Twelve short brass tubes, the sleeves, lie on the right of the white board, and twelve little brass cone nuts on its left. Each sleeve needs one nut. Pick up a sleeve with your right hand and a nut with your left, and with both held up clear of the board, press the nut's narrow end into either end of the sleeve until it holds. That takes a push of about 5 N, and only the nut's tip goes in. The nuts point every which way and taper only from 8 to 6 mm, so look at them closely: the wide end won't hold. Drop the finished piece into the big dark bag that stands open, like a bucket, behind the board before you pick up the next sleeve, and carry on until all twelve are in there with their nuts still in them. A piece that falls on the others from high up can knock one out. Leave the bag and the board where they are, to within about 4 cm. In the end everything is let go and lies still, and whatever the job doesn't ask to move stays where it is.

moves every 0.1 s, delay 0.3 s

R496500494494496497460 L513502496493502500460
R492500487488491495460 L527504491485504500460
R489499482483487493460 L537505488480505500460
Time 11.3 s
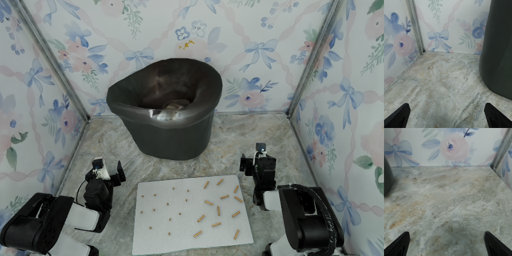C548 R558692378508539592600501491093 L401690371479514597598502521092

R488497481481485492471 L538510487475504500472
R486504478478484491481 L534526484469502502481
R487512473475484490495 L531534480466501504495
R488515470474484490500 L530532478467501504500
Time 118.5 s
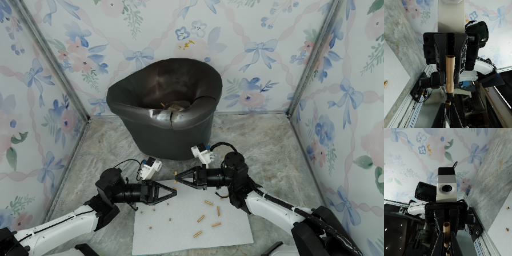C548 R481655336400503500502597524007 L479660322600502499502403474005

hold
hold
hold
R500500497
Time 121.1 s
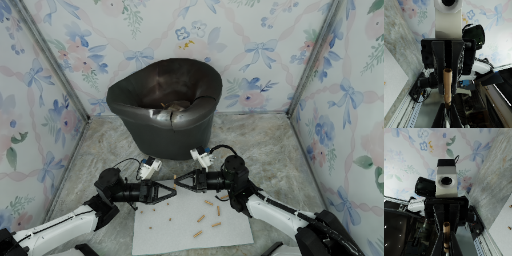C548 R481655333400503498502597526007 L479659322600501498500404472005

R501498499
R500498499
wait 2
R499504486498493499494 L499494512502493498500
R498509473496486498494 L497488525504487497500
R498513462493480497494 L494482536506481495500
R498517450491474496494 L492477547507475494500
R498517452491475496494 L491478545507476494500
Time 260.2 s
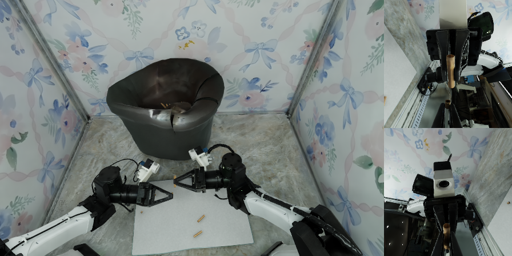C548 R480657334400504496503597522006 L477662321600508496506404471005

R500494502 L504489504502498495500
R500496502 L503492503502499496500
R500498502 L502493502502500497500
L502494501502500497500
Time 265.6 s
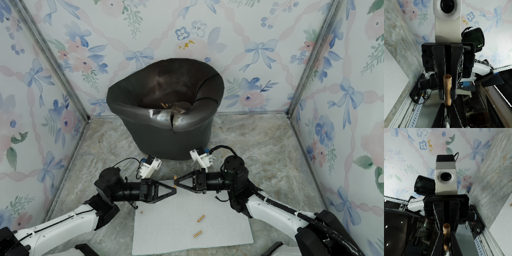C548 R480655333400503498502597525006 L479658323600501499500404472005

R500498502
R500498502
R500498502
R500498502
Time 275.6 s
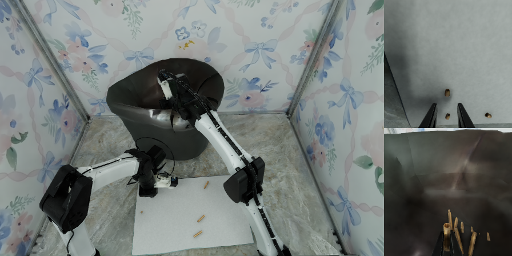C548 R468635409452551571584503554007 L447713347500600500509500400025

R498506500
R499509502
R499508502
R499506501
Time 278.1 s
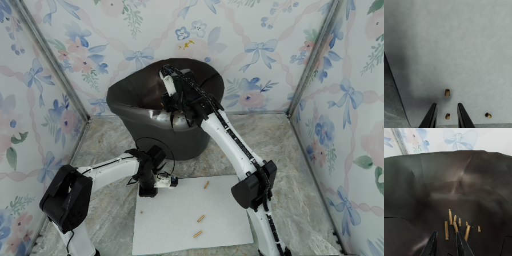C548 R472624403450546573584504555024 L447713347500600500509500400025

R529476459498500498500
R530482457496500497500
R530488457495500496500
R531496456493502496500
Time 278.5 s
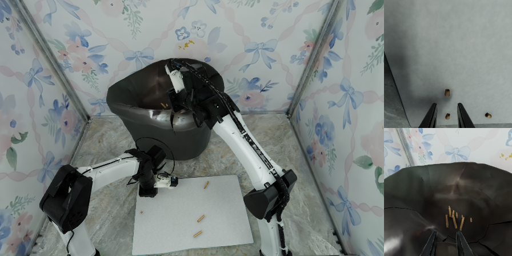C548 R478612392449543575584504555024 L447713347500600500509500400025

R532501455492503496500
R531506457491504496500
R530514461489507497500
R529521464488510498500
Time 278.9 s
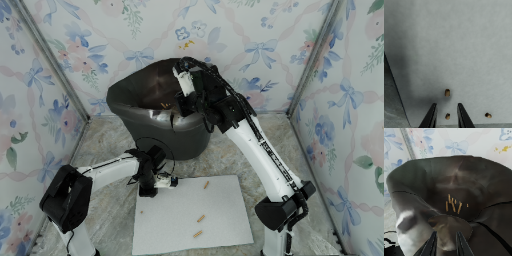C548 R486609381451549572584504554024 L447713347500600500509500400025

R527526468487511498500
R526529471487513499500
R525530474487514499500
R523528477488513500500
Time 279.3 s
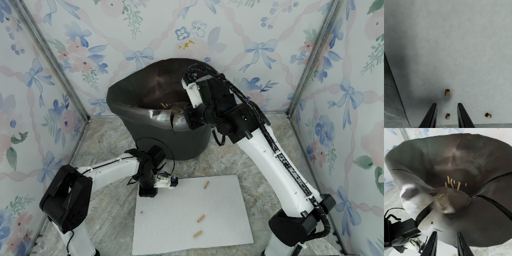C548 R493615371457559568587507549024 L447713347500600500509500400025

R521529479488514500500
R521531480488515501500
R519529481490515501500
R519530482489515501500
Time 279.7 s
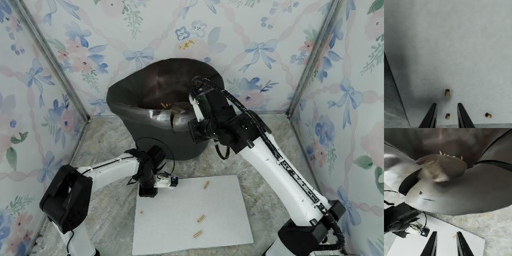C548 R497626364466570562592511538024 L447713347500600500509500400025

R518531483489516501500
R517528485490515501500
R517531484490515500500
R516532484489516500500
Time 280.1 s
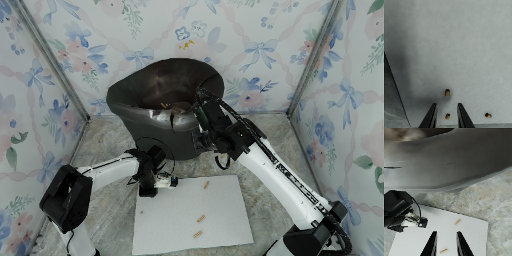C548 R501638360474579556596514525024 L447713347500600500509500400025

R516529485490514500500
R515531486490515501500
R514535487489516500500
R513532488490514500500
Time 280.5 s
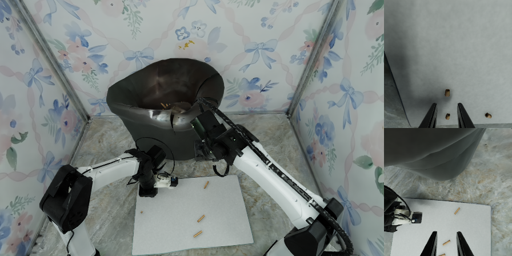C548 R504650357482586548598516510024 L447713347500600500509500400025

R510533491489515500500 L500504500
R509539492487515500500 L500508500
R508539493487514500500 L499509500
R506543494486514500500 L498511498
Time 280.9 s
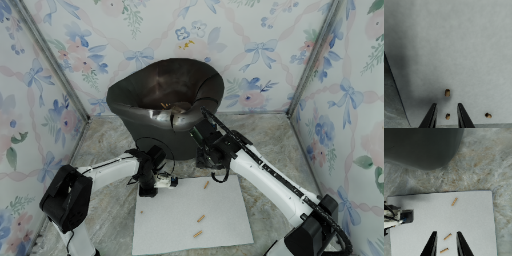C548 R506661354488591540599516495024 L447713348500600500509500400025

R504542496486515500500 L497513497499501501500
R505537498488514500500 L497513495
R504540499487515500500 L497511495
R503541500486516500500 L496508495
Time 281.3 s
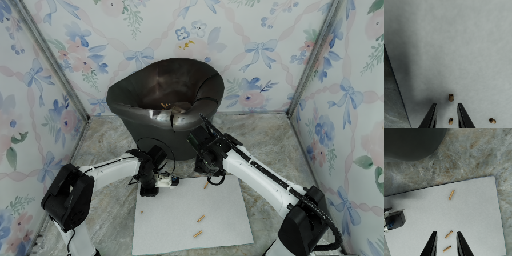C548 R506673353493596528597513481024 L448715349501600501509501400025

R502537501487514500500 L496505495
R502540502487514500500 L496505494
R502538503487514500500 L496505494
R502536504488514501500 L495505494
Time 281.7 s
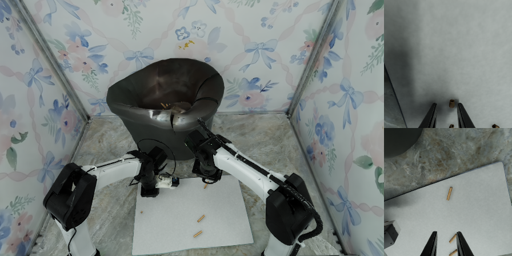C548 R506685354496599516594509467024 L448717349501600501509501400025

R503524502491511500500 L496504495
R503517504495508501500 L498502497
R503511506497506501500
R504513507497505501500
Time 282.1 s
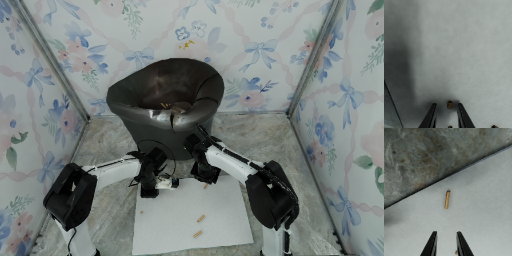C548 R505699355499600504589503455024 L447718348500600500508500400025

R505514506496504500500
R506512503497504500500
R505509503497503500500
R506507502498503500500
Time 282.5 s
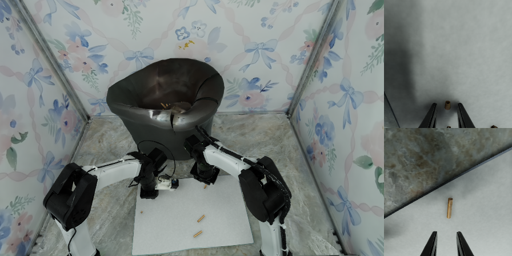C548 R505705357498600501587502451024 L447718348500600500508500400025

R507508502497503499500
R507508501497503499500
R507508501497503499500
R507504500497503499500
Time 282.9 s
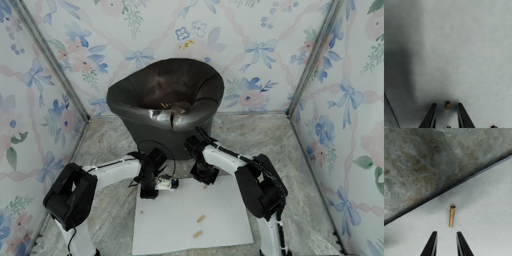C548 R504708359497600499586502449024 L447718348500600500508500400025

R507501500498502499500
R507499499
R507499498
R507499498
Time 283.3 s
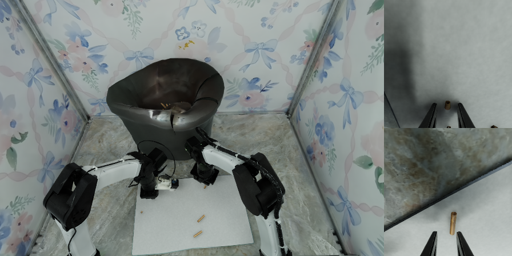C548 R504710359497600498586501448024 L447718348500600500508500400025

R507499498498502499500
R507499498
R506499497
R503499496
R501499497
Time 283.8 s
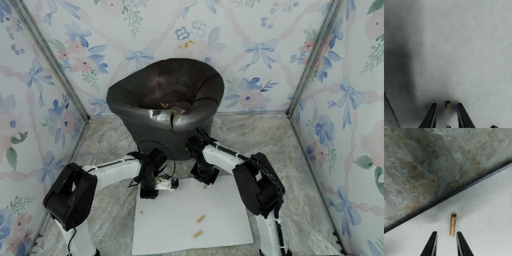C548 R505710360497600498585502447024 L447718348500600500508500400025

R500499498
hold
hold
hold
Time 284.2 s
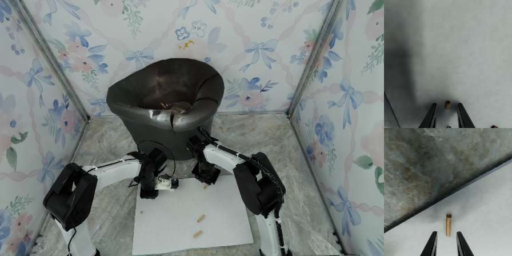C548 R506710359498600497585500447024 L447718348500600500508500400025

hold
R500503500
R500506500
R500508500500501500500
R500511500
R501514499
R501517498
R502516498
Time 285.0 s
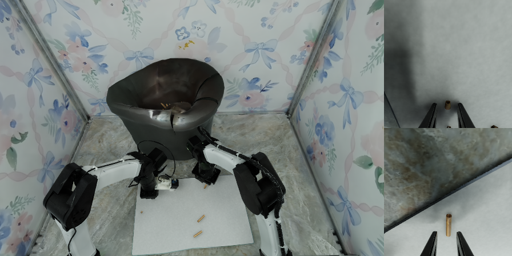C548 R506710360498600497584500446024 L447718348500600500508500400025

R501514498
R501511498
R502510498
R502510497
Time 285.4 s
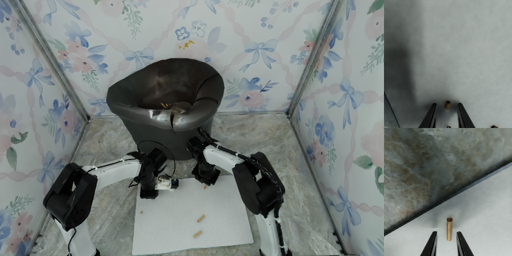C548 R506712360497600497584501446024 L447718348500600500508500400025

R502510497
R502509497
R501505499
hold
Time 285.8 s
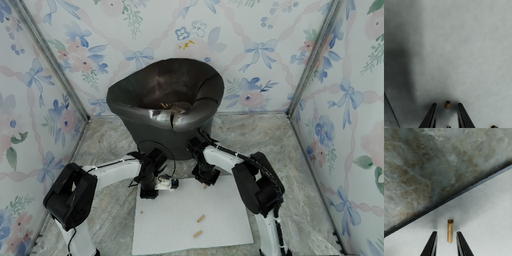C548 R506713360497600497584501446024 L447718348500600500508500400025

hold
hold
R500500501501500500475 L499500500500500500481
R500500501501500500475 L500500500500500500481
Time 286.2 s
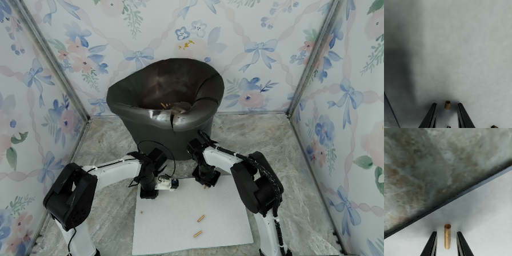C548 R506715359498600496584499446024 L447718348500600500508500400025

R501500500500500500492 L500500500500500500492
R500500500500500500494
R500500500500500500494
R500500500500500500494
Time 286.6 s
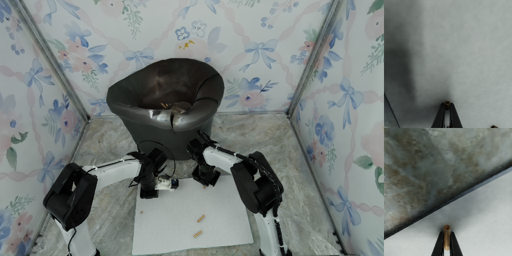C548 R506715359498600496584500446007 L447718348500600500508500400005

R498481497503497507494 L502482497496496494500
R496461495507494513494 L505464494492492488500
R493450491509491520494 L509453492489489483500
R487440493513489524494 L514446492489486478500
R484445494514488526494 L517451488488486477500
R482453492514487526494 L517457483485486476500
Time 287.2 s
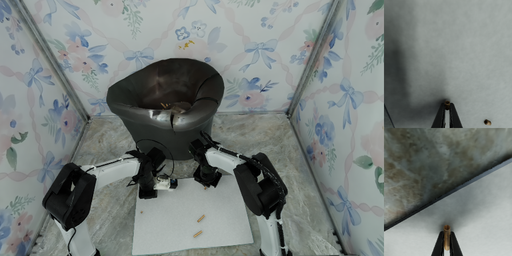C548 R507712357493600497585504447007 L447715346503600494511494401005

R482459491513487526494 L518460482484485476500
R481458491514486526494 L520460484485485475500
R479455493515486527494 L521458485486485475500
R478453494516486528494 L522457486486485474500
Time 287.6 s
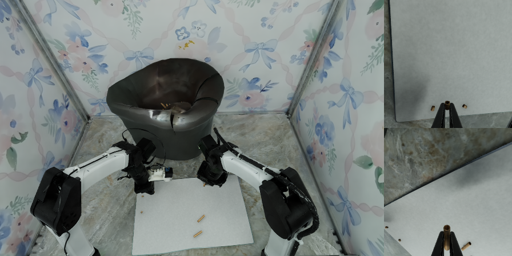C548 R505698353471595506585529456007 L449704343523596484522479405005

R478453493516486528494 L522458485486485474500
R477453493516486529494 L521459484486485474500
R476452492517486529494 L521461482485485475500
R476451493517485529494 L522461482485485475500
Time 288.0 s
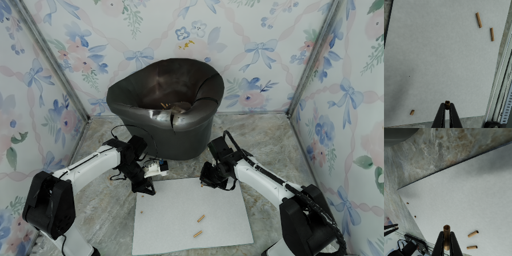C548 R503690349449585511580552468007 L453695339544586476529461413005

R476450493518485529494 L522461484485484474500
R476449493519485529494 L523461486486484474500
R476448492519486530494 L523460489487484473500
R476446492519486530494 L524460491487485473500
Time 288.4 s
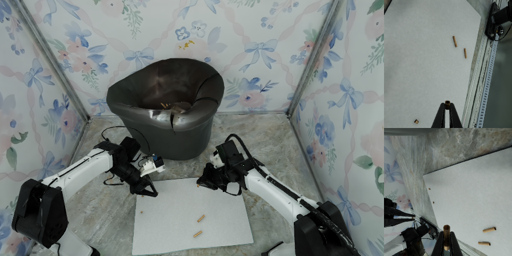C548 R499682346429569513567572481007 L458688333564572472532443424005

R476445493519486531494 L524460492487485472500
R477444492520486531494 L524459492488485472500
R476443489520487531494 L524458493488485472500
R476440487521487531494 L526454494490486472500
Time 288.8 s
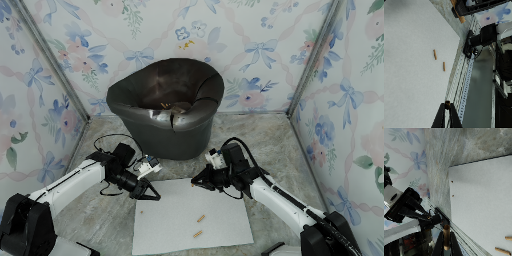C548 R493675343413549511549587496007 L462681327580554475531426440005

R472437483521487530494 L528451498490487472500
R469437477521486530494 L528448500491488472500
R477449482517489523494 L525449505494490475500
R487463489513493516494 L521451507497491478500
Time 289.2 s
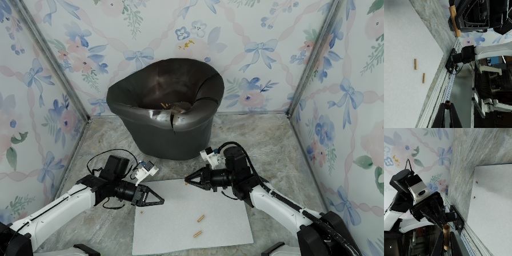C548 R488668341404525507526596508007 L468676321593534484525413458005

R496470495510497510494 L516454509501492482500
R497476494509497507494 L512458510503493485500
R498482494507497505494 L509464508504494487500
R498484494507497504494 L508471505504495489500
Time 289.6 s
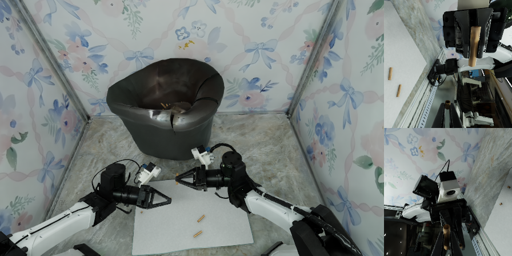C548 R481659338400507501507598519007 L474670320598516491513405472005

R498486495506498504494 L508475504503496490500
R499489496504499503494 L507478503503496491500
R499492498503499502494 L505481503504497492500
R500495499 L502483503505498493500
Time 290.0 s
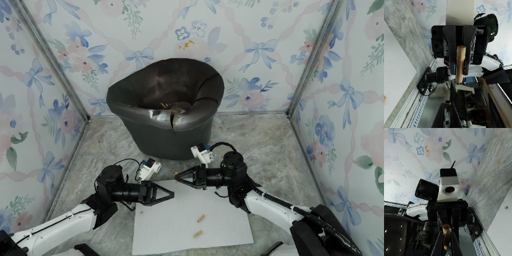C548 R481656337400504500504597523007 L477663322600508496507403475005

R500496500 L501484502506499494500
R500497500 L501485501506499495500
R500497500 L501486501506499495500
L500488501506500496500
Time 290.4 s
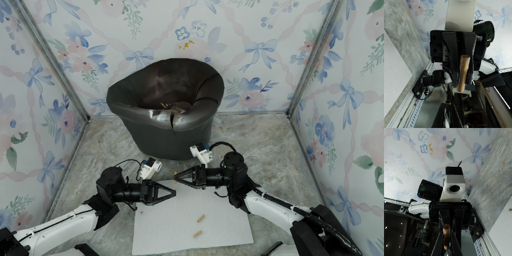C548 R480654336400502499501597525007 L479662323600505498504403477005

L500490500505500497500
L500493500503500498500
L500495500
L500496499
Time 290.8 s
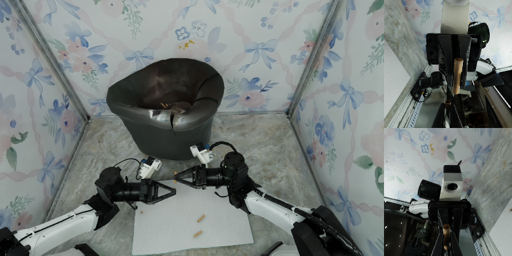C548 R480654336400501499501597526007 L479660323600502499502403474005

L500498499
L500498499
hold
hold
